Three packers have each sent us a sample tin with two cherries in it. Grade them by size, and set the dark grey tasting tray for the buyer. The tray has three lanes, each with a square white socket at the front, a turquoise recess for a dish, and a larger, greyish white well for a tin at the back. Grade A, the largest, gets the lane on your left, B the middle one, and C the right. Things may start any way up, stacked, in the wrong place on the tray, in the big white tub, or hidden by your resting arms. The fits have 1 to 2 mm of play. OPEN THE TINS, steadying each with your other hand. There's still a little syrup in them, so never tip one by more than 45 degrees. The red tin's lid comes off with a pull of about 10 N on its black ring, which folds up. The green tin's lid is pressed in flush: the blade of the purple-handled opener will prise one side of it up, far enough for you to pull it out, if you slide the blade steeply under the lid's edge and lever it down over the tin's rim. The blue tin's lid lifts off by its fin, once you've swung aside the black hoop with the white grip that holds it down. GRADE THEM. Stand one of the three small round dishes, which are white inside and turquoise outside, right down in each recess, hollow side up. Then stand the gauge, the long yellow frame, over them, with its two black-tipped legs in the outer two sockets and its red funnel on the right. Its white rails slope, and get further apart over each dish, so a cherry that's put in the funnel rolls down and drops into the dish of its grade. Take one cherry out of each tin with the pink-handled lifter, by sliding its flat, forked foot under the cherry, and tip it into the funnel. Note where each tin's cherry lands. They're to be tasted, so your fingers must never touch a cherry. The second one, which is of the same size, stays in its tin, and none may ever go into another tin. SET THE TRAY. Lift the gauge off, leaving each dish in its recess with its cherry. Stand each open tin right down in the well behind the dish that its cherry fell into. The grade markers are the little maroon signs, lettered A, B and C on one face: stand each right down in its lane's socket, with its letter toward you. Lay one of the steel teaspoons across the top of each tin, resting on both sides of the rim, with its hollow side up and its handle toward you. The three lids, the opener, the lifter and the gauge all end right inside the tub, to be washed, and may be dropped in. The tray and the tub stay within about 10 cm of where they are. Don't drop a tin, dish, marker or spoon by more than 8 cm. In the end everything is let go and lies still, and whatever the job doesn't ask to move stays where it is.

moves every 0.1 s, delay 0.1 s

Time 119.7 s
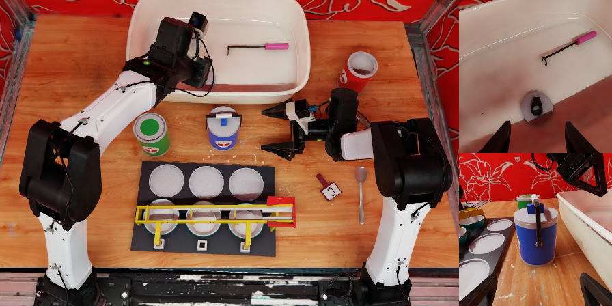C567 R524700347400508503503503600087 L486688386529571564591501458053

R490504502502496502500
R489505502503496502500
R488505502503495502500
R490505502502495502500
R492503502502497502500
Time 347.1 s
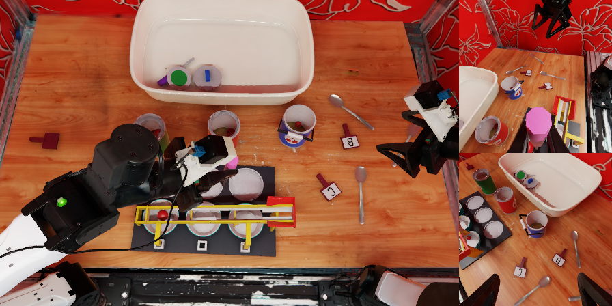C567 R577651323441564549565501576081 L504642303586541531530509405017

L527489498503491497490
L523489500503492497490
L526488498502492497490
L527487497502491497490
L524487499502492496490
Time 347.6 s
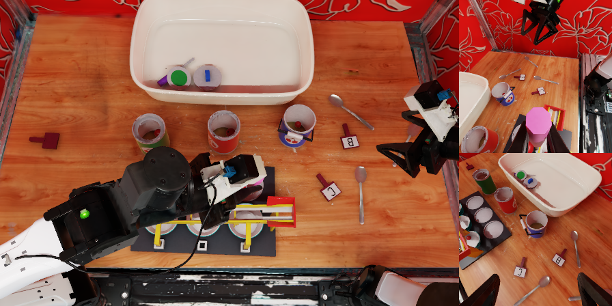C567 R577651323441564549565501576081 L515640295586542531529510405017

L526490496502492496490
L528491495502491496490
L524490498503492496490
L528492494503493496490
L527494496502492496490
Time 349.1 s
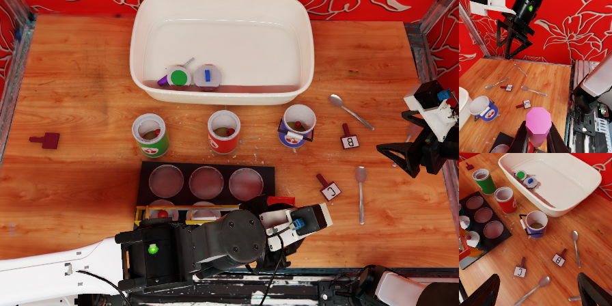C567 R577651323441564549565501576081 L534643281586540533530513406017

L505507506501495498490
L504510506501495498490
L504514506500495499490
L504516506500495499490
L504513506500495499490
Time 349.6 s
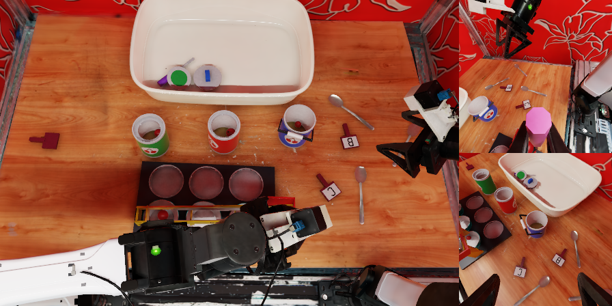C567 R577651323441564549565501576081 L535644281586539533530513406016

L504510506501495498490
L504508506501495498490
L503508506501495498490
L503507506500495499490
L503507506500495499490
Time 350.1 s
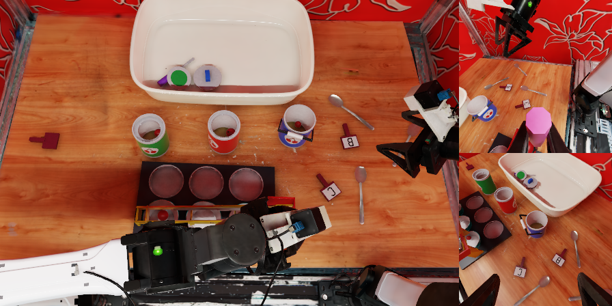C567 R577651323441564549565501576081 L535645281586539533531513406016

L503506505500496499490
L502504503500497499490
L500501502
hold
hold
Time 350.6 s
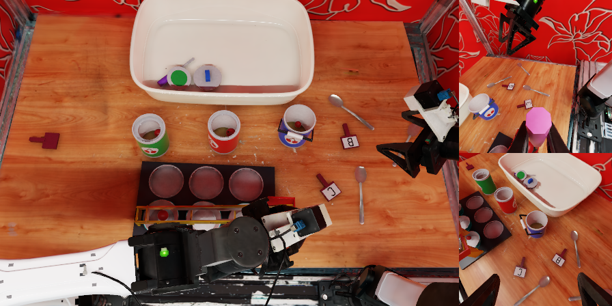C567 R577651323441564549565501576081 L536647282585538537535513407016

hold
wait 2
L496500507494500498490
L493498515487501495490
L490498521482501492490
L488496522479501490490
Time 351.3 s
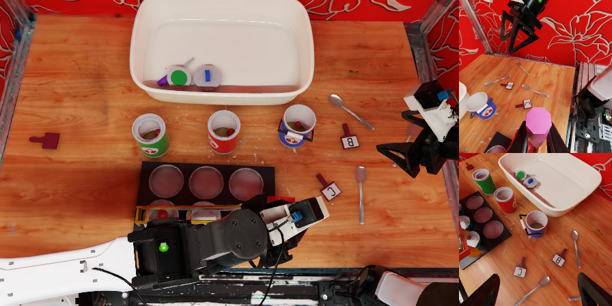C567 R577651323441564549565501576081 L535648286585539536536506407016

L488494517479503489490
L490491513478505487490
L490491513478505486490
L491493513478505486490
L492494512478505486490
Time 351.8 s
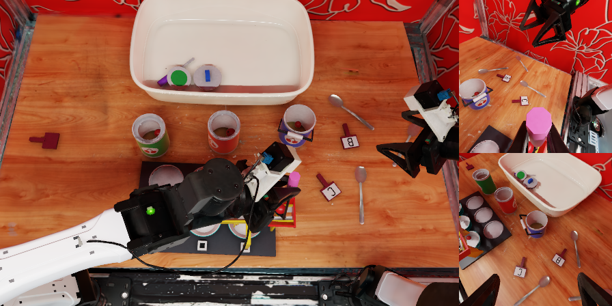C567 R577651323441564549565501576081 L530650297588539528539478411016

L492495512478505486490
L493496510480505487490
L495499508482505488490
L498500505485506490490
L500499502489505493490
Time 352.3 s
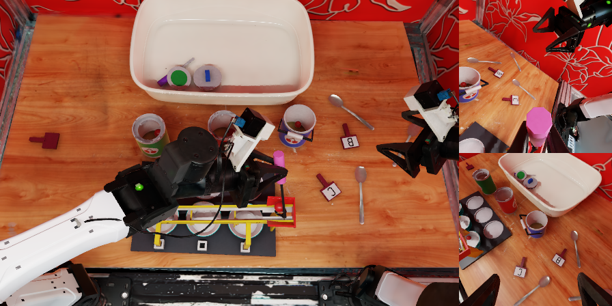C567 R577651323441564549565501576081 L526651305592533520534451420016

L500499501491505494490
L500499501492504494490
L498502504492503495490
L498504505492503496490
L498503505493502496490
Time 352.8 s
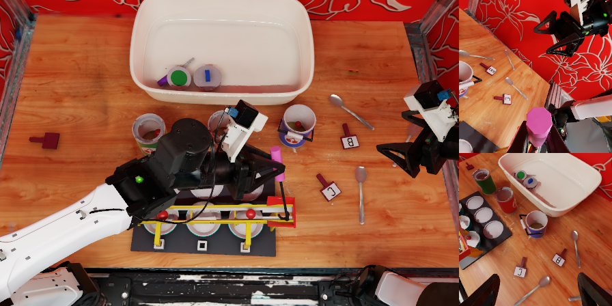C567 R577651323441564549565501576081 L526652306595529514530441425016

L498502505493502496490
L499501502495503497490
L499500501497503497490
L500499499499503498490
hold
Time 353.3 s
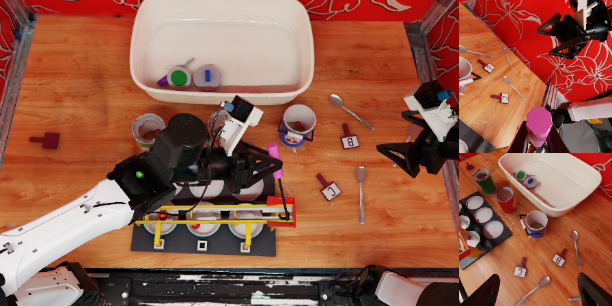C567 R577651323441564549565501576081 L525653308596527512527434430016

hold
hold
hold
hold
hold
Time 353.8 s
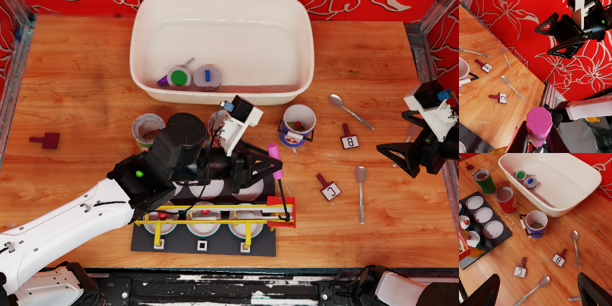C567 R577651323441564549565501576081 L525653308596526510526433430016

hold
hold
hold
hold
hold
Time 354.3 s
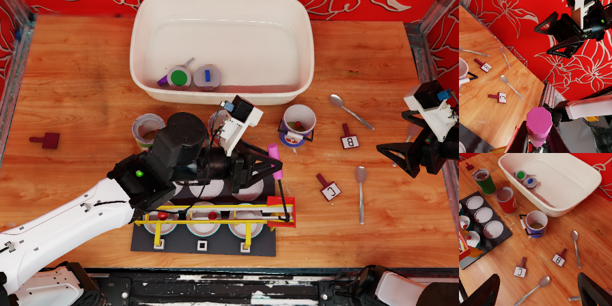C567 R577651323441564549565501576081 L525653308596526510525433430016

hold
hold
hold
hold
hold
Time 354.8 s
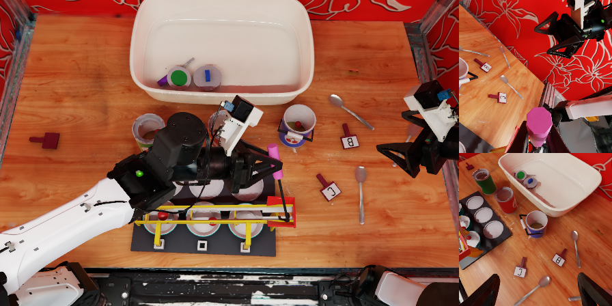C567 R577651323441564549565501576081 L525653308596526510525433430016

hold
hold
hold
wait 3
L500486500
L500472500
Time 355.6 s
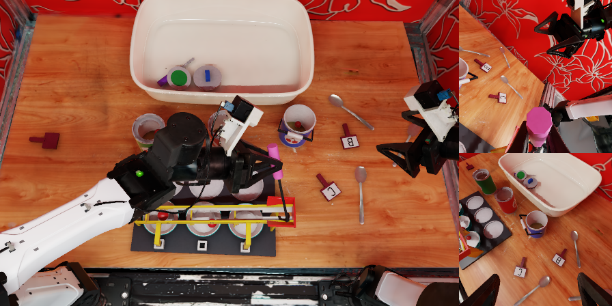C567 R577651323441564549565501576081 L525653308596526510525433430016

L499460503505498503490
L496455504510496506490
L492459506513494511490
L488464507513494514490
L485466511513494516490
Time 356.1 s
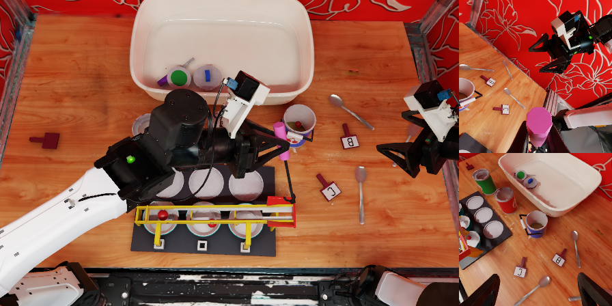C567 R577651323441564549565501576081 L525637312595527517530442424016

L484471514513495517490
L483480520512495519490
L482489524511496521490
L479495529510496523490
L477497529510497523490
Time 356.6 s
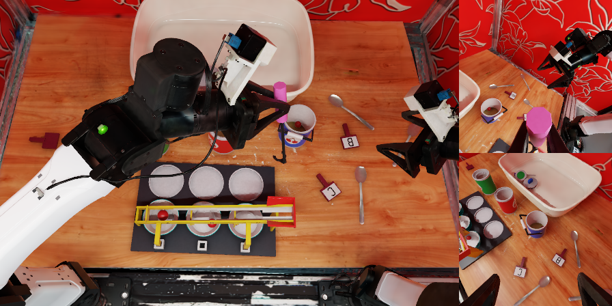C567 R577651323441564549565501576081 L522619320589534529541465416016

L476502530510498523490
L475507530509499523490
L475514531508499523490
L475519532508500523490
L475526531507501523490
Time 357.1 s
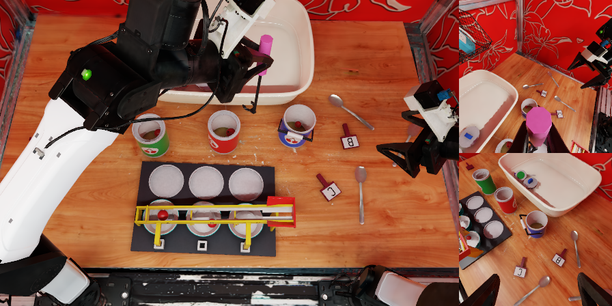C567 R577651323441564549565501576081 L516614335580545540550488414016

L476529531507502523490
L482524518504502517490
L484526517504502517490
L484527518505503517490
L487521517505502514490
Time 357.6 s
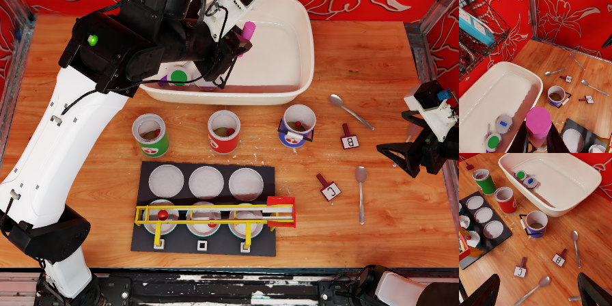C567 R577651323441564549565501576081 L509622349568558545549510414016

L486527521504502515490
L485530521504503516490
L487526518504502513490
L486530519504502514490
L487533520504503515490
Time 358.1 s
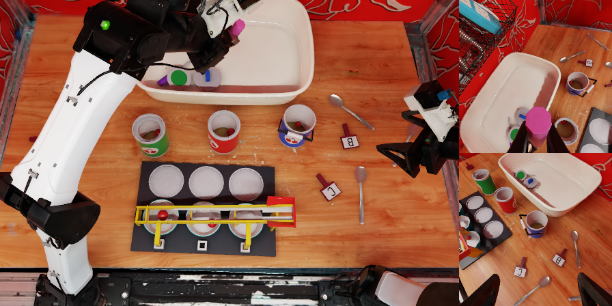C567 R577651323441564549565501576081 L504631359559565549544525414016

L490531519504503514490
L491537522503503515490
L490541522503504516490
L491536519502503514490
L490539519502503514490
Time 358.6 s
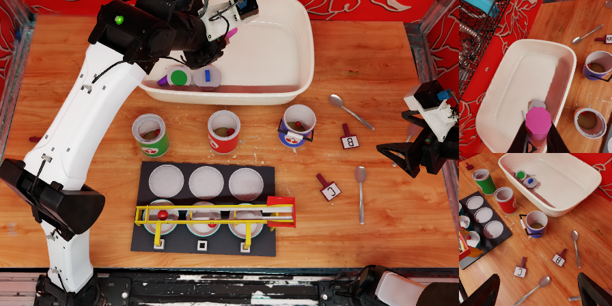C567 R577651323441564549565501576081 L500642367549571551535537414016

L490540520502504515490
L491537517502504513490
L491540518502504514490
L491543518501504515490
L493537516501504514490
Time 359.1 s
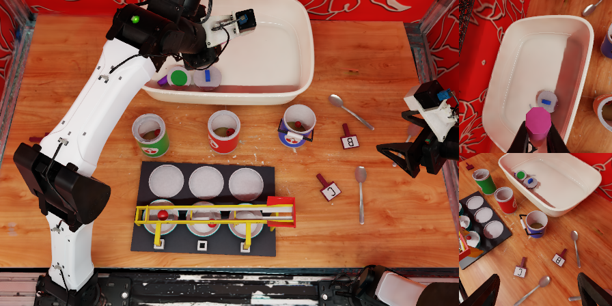C567 R577651323441564549565501576081 L497655374540576552524545414016

L492541517501504515490
L490542517501505516490
L491536514501504513490
L491541514499504514490
L491545514499505516490
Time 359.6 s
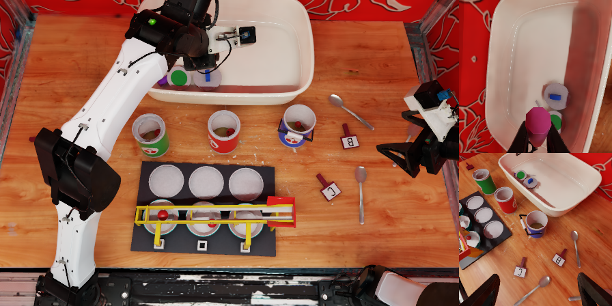C567 R577651323441564549565501576081 L495667381531579552512551415016

L492539511498504514490
L492535511499503510490
L493527511500501505490
L494522511
L495524508
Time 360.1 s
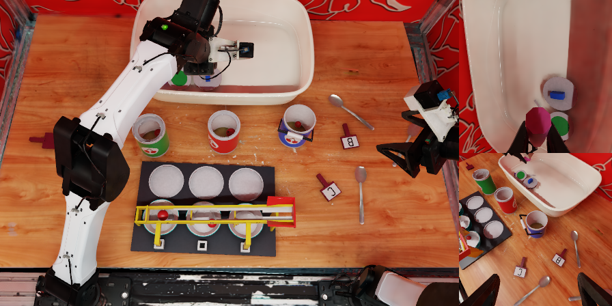C567 R577651323441564549565501576081 L493681387522583551500553415016

L497527505498500502490
L498527502497500502490
L498525501497500502490
L498523501497499502490
L498521500497499501490
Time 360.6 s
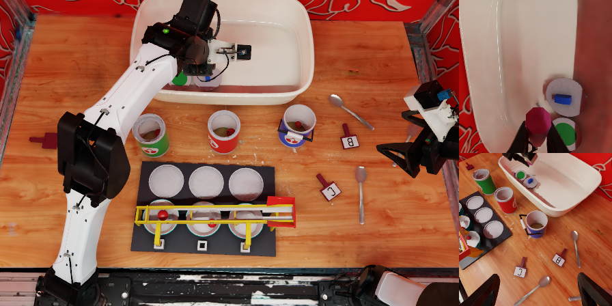C567 R577651323441564549565501576081 L492686390522582553499554416016

L497521500496499501490
L497522499496499501490
L497521499496499501490
L498518497496499501490
L499515496496500501490
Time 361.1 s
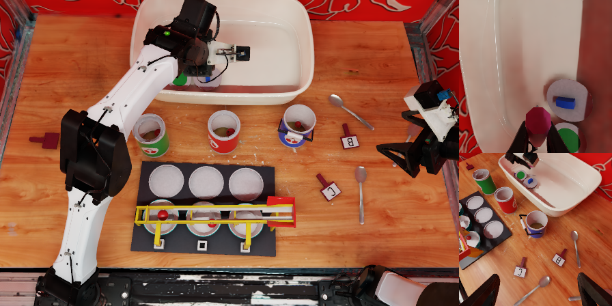C567 R577651323441564549565501576081 L492689392522582553499555416016

L499515495496500501490
L498515494495500501490
L498515494495499501490
L498515494495499501490
L498514494495499501490
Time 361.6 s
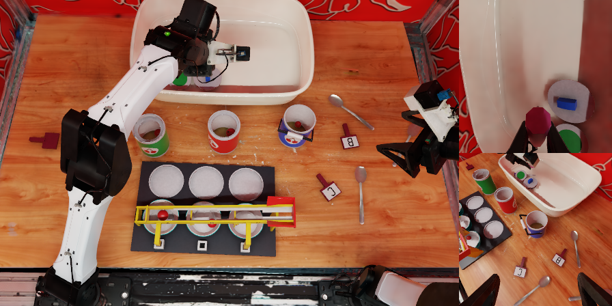C567 R577651323441564549565501576081 L492690392522582553499555416017

L499510494496499501490
L499505495497499500490
L500502496
L500500498
L501499499
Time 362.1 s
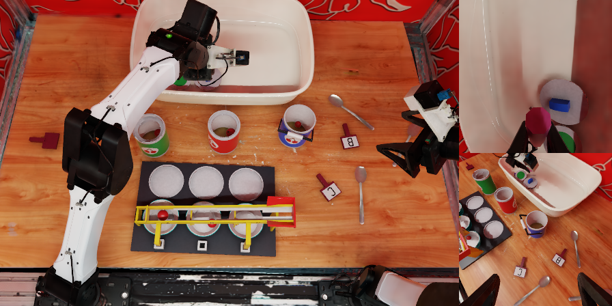C567 R577651323441564549565501576081 L491693391520584550499552414017

L501497500
L501497500
L501497500
L501497501
L501497501
L501497501
L501497501
L501497501501500500531
L500497501501500500531
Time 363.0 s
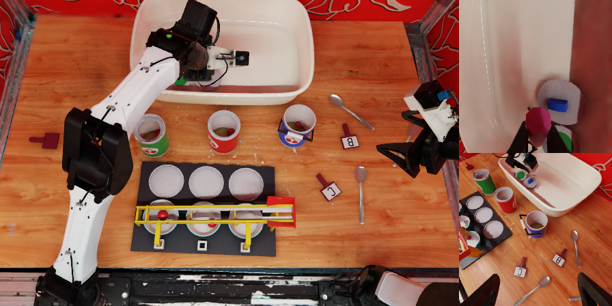C567 R577651323441564549565501576081 L491694390521584550499551414019

L500497501501500500524
L500497501
L501497501
L500497501
L498486493
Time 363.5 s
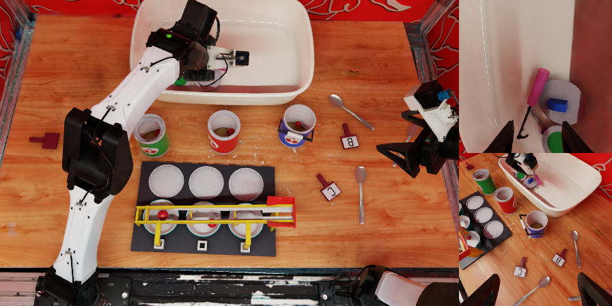C567 R577651323441564549565501576081 L491694390521584550499551414046

L495474486
L494456478500500500500
L494438474499500500500
L499435461495501499500
L504440448490501499500
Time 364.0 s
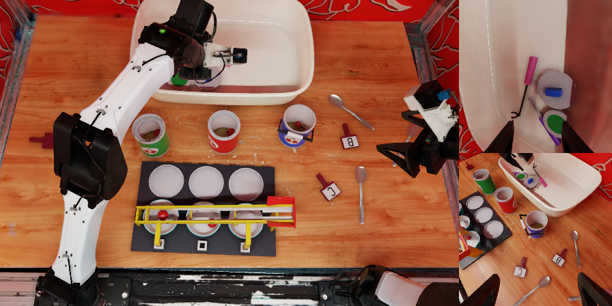C567 R577651323441564549565501576081 L489684386520585549500550414046

L506460437487502499500
L507476435486502500500
L504487437487501500500
L500494453489500500500
L500497455490500500500
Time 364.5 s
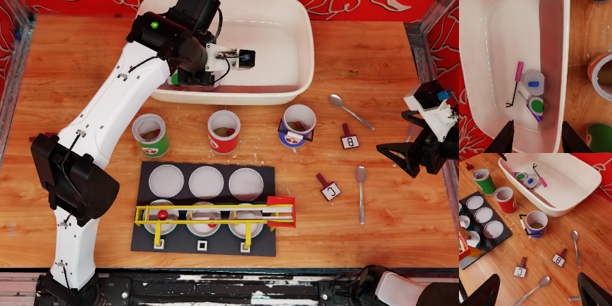C567 R577651323441564549565501576081 L492670369523588541498543410046

L502496455491500500500
L503496447491500500500
L504492456493501499500
L503492457493500499500
L502495457493500499500
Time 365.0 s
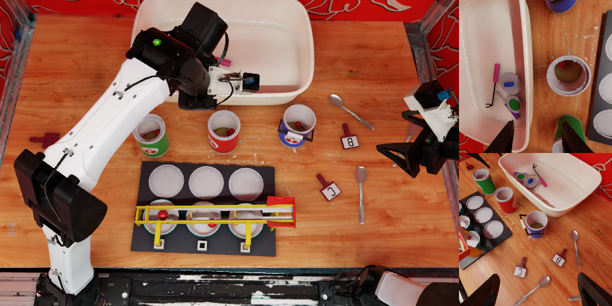C567 R577651323441564549565501576081 L493668352522592531497533406046

L502501449491500500500
L502500456492500499500
L503499457493500499500
L502500456493500499500
L501503450492500500500
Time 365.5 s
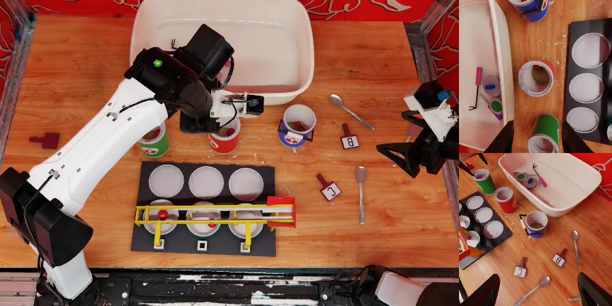C567 R577651323441564549565501576081 L495668338523594524496526403046

L502502458493500499500
L502503459493499499500
L501506458492499499500
L501509452492499500500
L502505460493500499500
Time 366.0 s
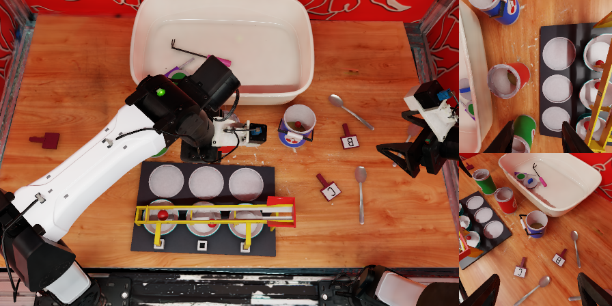C567 R577651323441564549565501576081 L496671322523596516496518402046

L503506462494500499500
L503509461493499499500
L502513457493499499500
L503509463494500499500
L503509472495499498500
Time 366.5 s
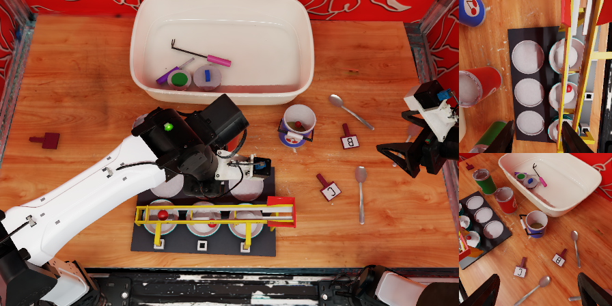C567 R577651323441564549565501576081 L497674308523597509494510401046

L504511479495499498500
L503514480495499499500
L503513482495500499500
L503509485496500498500
L502506487497500498500
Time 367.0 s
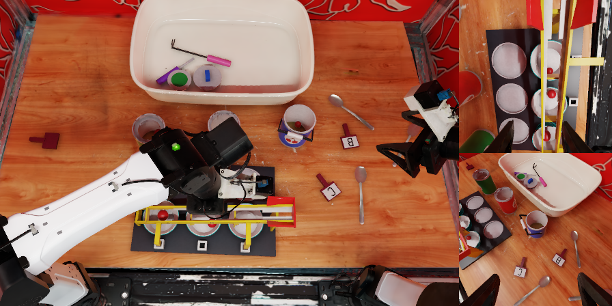C567 R577651323441564549565501576081 L499680299523597503495504400046

L501505488497500498500
L501504488
L500505488
L500505488497501499500
L500503490
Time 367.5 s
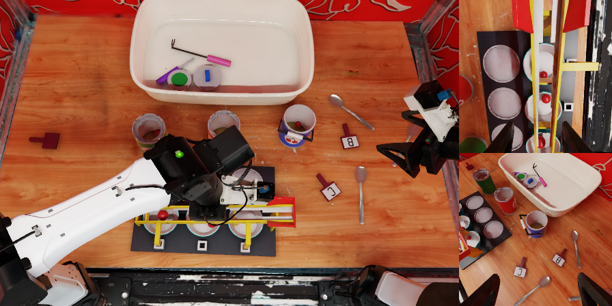C567 R577651323441564549565501576081 L500683296524597500495502400046

L499501492
L498501493
L497501493
L497501493
L497501493
